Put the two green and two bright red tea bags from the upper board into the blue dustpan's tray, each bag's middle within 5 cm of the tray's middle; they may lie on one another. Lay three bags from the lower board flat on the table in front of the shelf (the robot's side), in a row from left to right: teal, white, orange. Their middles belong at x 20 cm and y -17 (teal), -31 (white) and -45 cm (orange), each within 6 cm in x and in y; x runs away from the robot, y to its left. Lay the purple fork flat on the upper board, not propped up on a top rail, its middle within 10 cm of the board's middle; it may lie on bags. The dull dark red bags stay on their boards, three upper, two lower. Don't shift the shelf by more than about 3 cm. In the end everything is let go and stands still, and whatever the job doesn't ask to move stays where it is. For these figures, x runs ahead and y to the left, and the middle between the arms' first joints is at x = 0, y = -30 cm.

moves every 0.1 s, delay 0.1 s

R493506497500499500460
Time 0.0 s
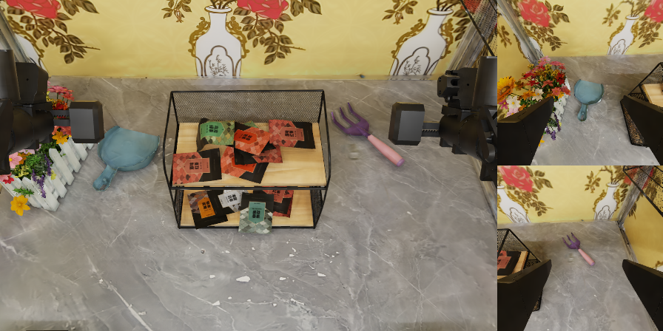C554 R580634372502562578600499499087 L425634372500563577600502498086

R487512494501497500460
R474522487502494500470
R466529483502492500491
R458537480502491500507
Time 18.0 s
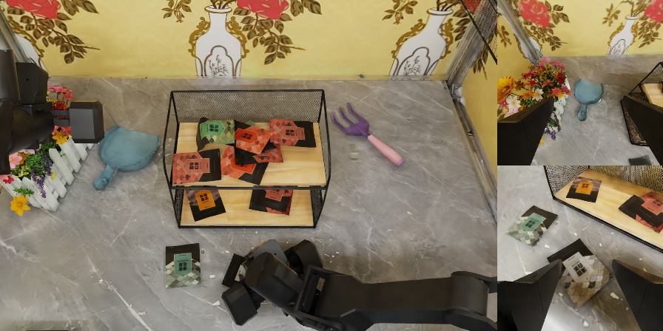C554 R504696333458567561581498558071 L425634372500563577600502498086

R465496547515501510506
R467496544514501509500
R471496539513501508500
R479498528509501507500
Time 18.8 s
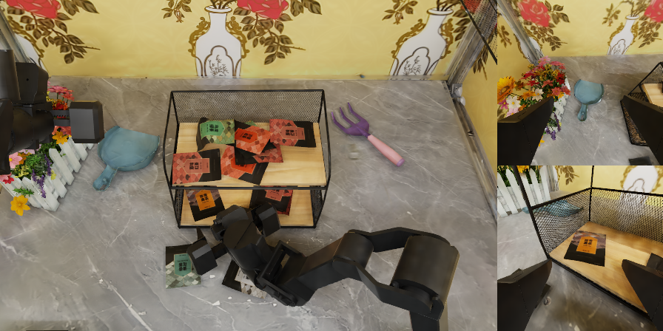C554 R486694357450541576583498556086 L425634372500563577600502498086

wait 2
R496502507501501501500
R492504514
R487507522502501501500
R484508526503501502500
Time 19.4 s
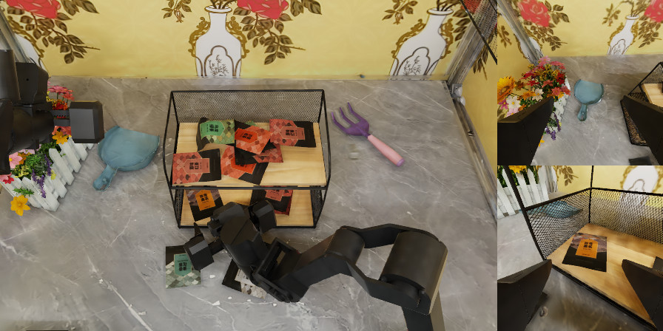C554 R484696361450539577583498555086 L425634372500563577600502498086

R489509519
R493509510
R497510504
R499509502
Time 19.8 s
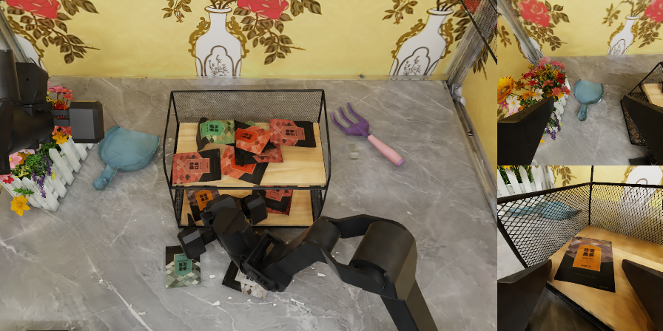C554 R480700367450537578584498554086 L425634372500563577600502498086

R500505500
R501503500
R501503500499500499468
R501502500499500499468
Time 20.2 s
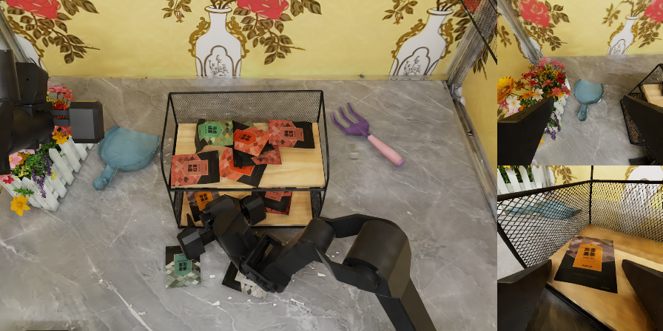C554 R480701368450536579584497554079 L425634372500563577600502498086

R500502499500500499482
R499502498500499500491
R500502499499500500492
R500501499499500499492
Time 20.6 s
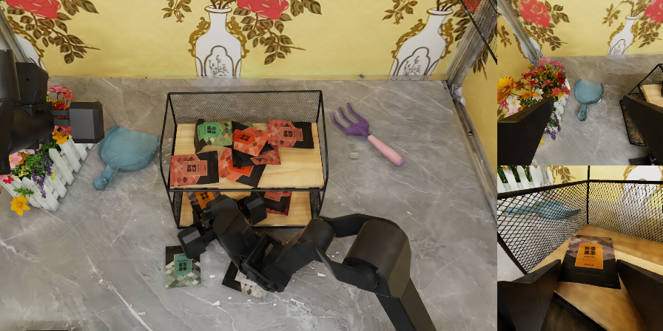C554 R480701368451536579584497554064 L425634372500563577600502498086

R501494497
R504488495
R509489485
R514490478501499501490
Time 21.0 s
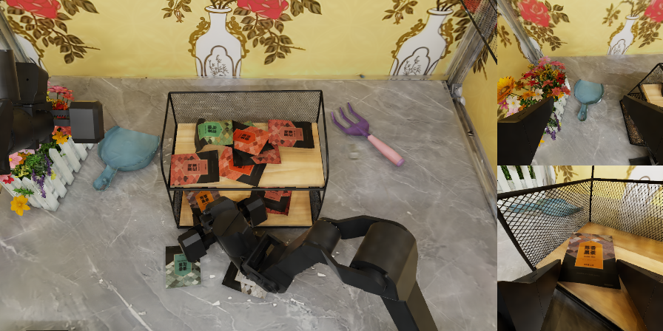C554 R481699364450538578583497555064 L425634372500563577600502498086

R518489474501498501490
R518485474501497501490
R515485478
R511487483500498501490
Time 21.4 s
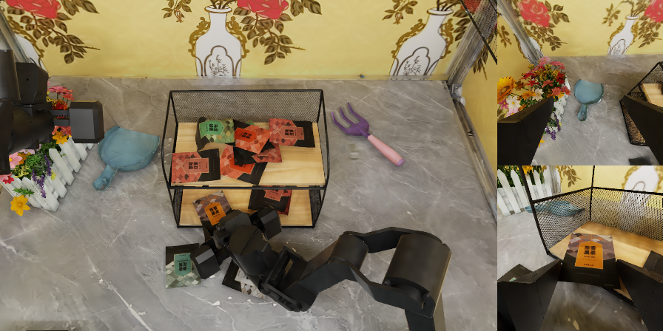C554 R487695355447538576581497558064 L425634372500563577600502498086

R506491492
R503496499
R500497502
R500497502
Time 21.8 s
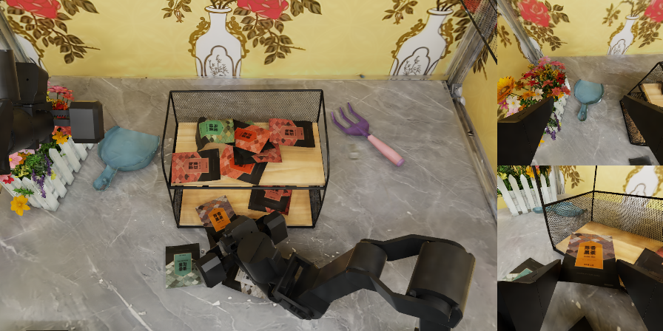C554 R489693351445538575580498560064 L425634372500563577600502498086

R500497502
R500498501
hold
hold
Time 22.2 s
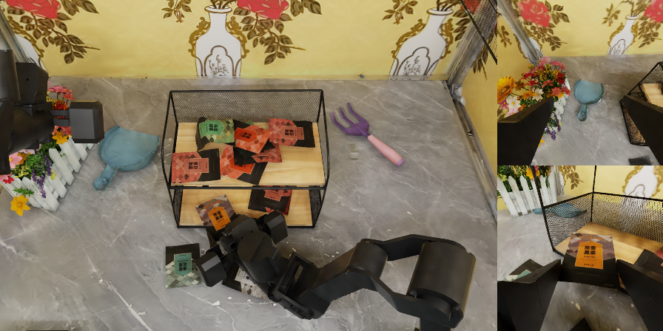C554 R489692351446537575580498559064 L425634372500563577600502498086

hold
R508499496498500498490
R517499492496500496490
R533500485492500494490
R545500480489500492490
R555501475485500490490
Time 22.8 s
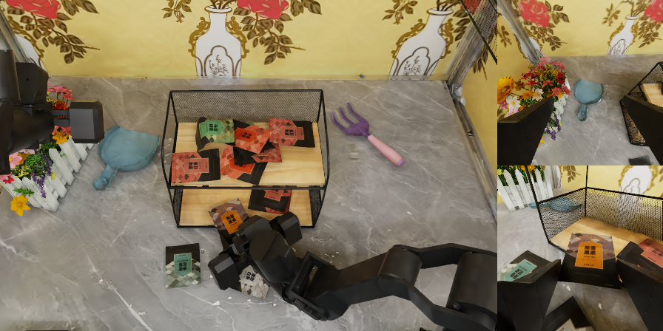C554 R501691346449548571581498559064 L425634372500563577600502498086

R560500473484500489490
R562504472486500490490
R561507472488499491490
R556511475491499493490
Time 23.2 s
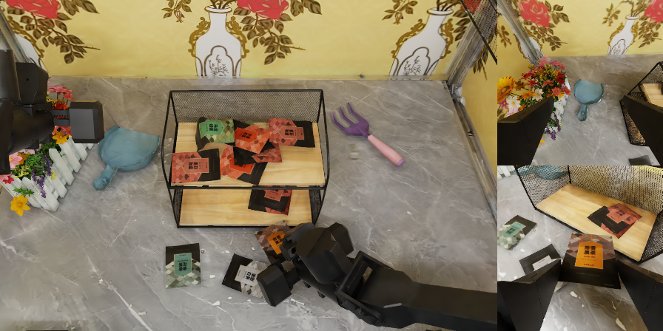C554 R522691337456565562581499559064 L425634372500563577600502498086

R551513476493500495490
R533515483495500497490
R519514491497500498490
R507507497499500500524
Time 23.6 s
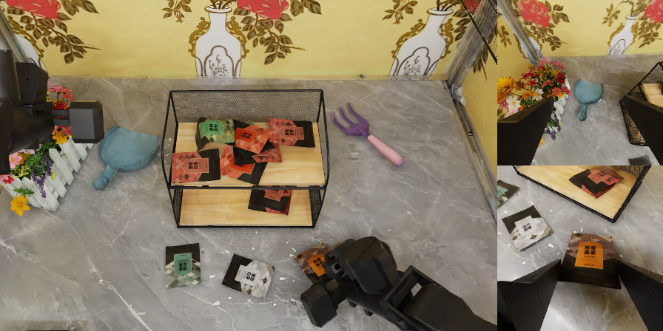C554 R539696329460574555581499559064 L425634372500563577600502498086

R503502499500500500524
R500500500500500500516
hold
hold
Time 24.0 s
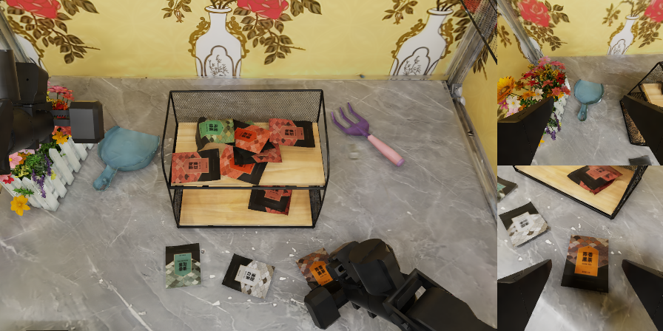C554 R540697329460574555581499559086 L425634372500563577600502498086

hold
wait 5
R500491500
R500482500
R490469504501498501460
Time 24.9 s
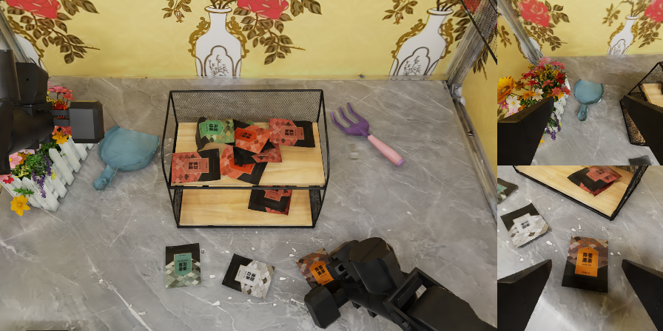C554 R540694329460574555581499559086 L425634372500563577600502498086

R479460508503496502460
R467455513505494504460
R460454515505493504460
R456454517505492505473
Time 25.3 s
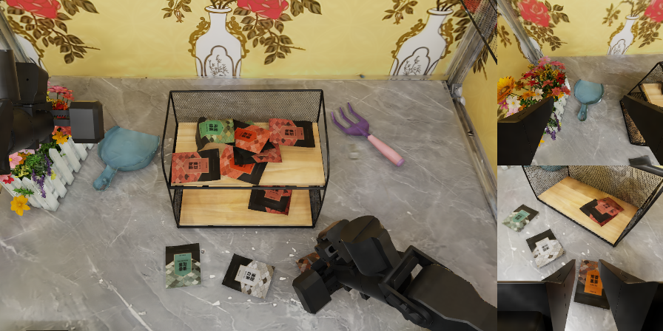C554 R528677333453569555576499565014 L425634372500563577600502498086

R456455519506492505487
R455461524506492504500
R453464528505492504500
R452472534504494504500
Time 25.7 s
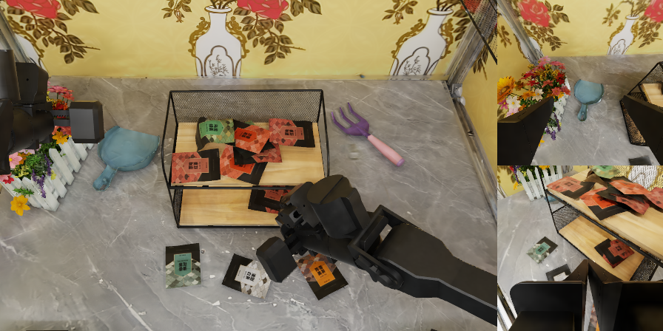C554 R510661343443562554568498573000 L425634372500563577600502498086

R453479538504497504500
R453487542503498504500
R454492545503498503500
R458496543503498503500
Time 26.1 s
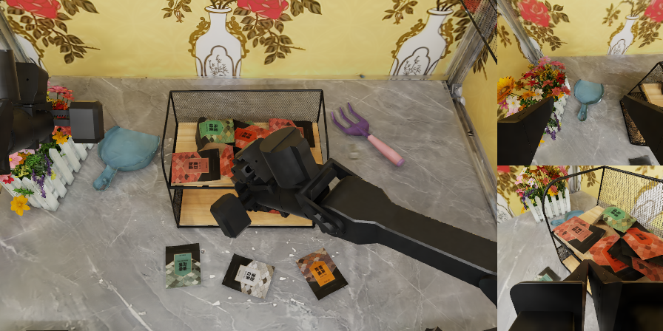C554 R493656357438557555566499575000 L425634372500563577600502498086

R461496539503498503500
R472498528502498502500
R480498520
R491499510
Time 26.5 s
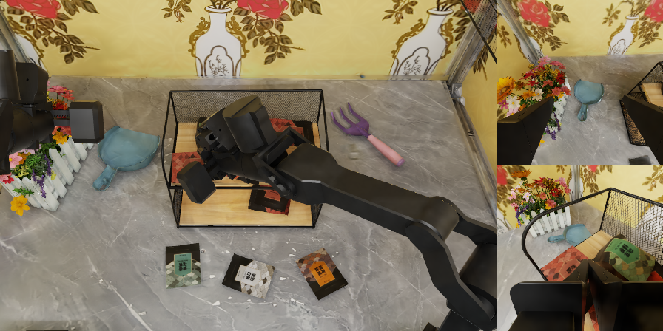C554 R478655372435553555564498577000 L425634372500563577600502498086

R497500503
hold
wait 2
R494506505500499501500
R488511511501498503500
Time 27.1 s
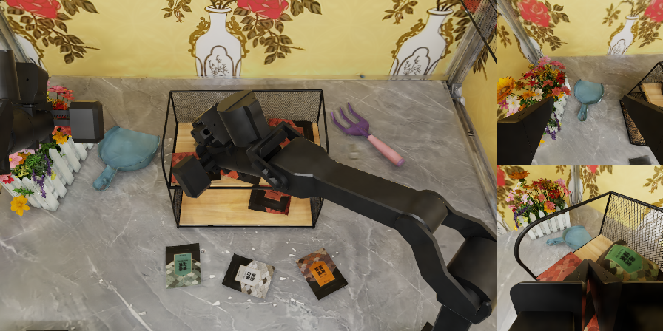C554 R477656373435553554563499577000 L425634372500563577600502498086

R485512513501498503500
R487510513
R497505510
R508503507
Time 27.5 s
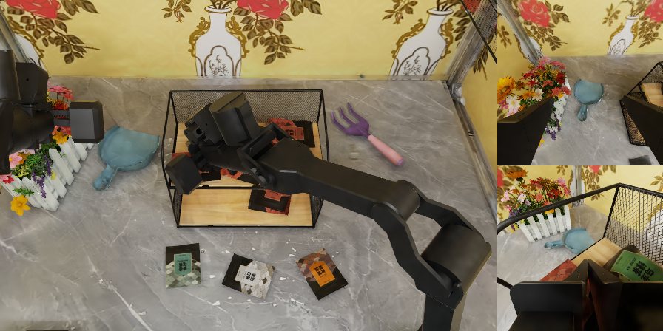C554 R472660378433551554562500578000 L425634372500563577600502498086

R514501504
R515500503
R515500503
R514499502
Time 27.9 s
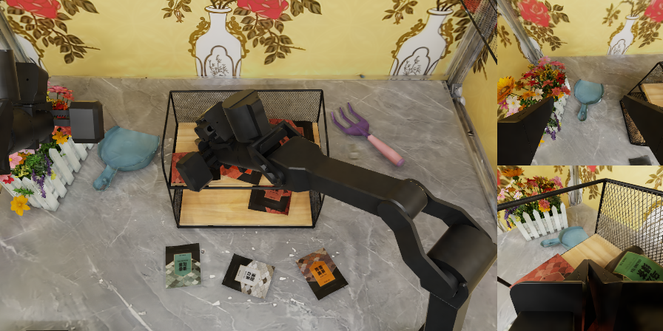C554 R478660380433551554562500578000 L425634372500563577600502498086

R513495497
R512492491
R516487486
R521483483
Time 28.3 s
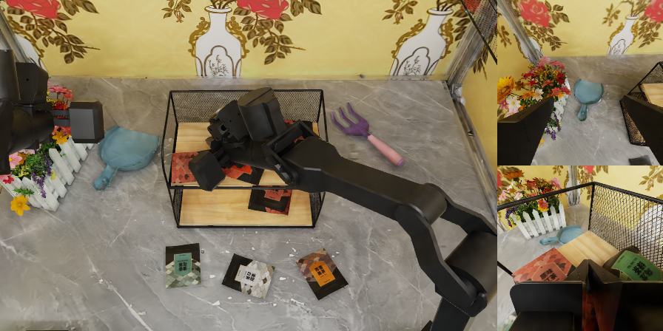C554 R483658378433551554562500578000 L425634372500563577600502498086

R519485485
R516488489
R508494494
R503499498
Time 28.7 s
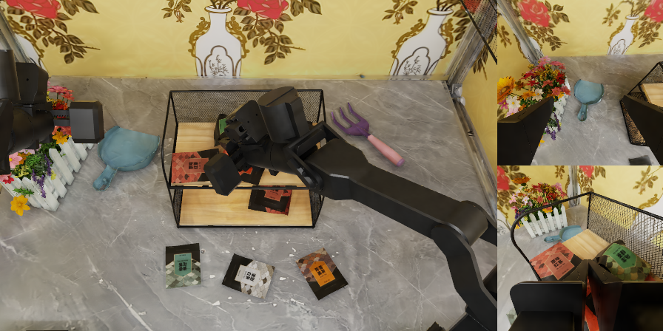C554 R490652372432550554562500578000 L425634372500563577600502498086

hold
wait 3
R505500493500502500500 L509500500499500500482
R511500486500503499500 L517501500498501500482
R522500473499506498500 L533501500496501500494
